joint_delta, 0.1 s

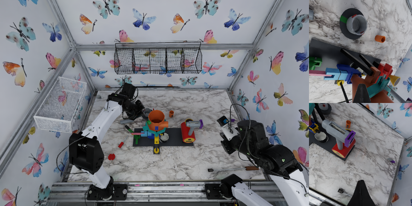R joints 23 43 66 -70 8 -15, 185 -250 278, 68 15 -72, 46 -85 26, 0. L joints -18 97 89 -56 21 -52, 364 126 199, 28 -46 -84, 40 -74 54, 0. Camera -114 60 881, 63 0 -77, -1 -100 0

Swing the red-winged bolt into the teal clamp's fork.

R344522505496387459500 L503521519524509383500
